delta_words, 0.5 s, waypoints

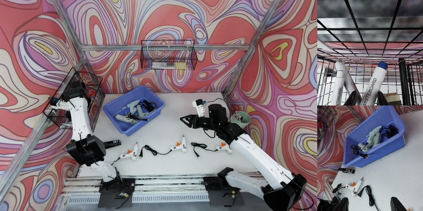R 144 604 396, -74 45 50, 67 60 44, 51. L -479 591 400, -68 73 -4, -1 5 100, 27. Camera 886, 0 77 63, 100 0 0

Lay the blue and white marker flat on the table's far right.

R left 44 up 62 away 26 tipnear 2 cw 8 tipleft 23 open 1 L right 4 down 2 away 2 tipaway 2 cw 1 tipright 1 close 27
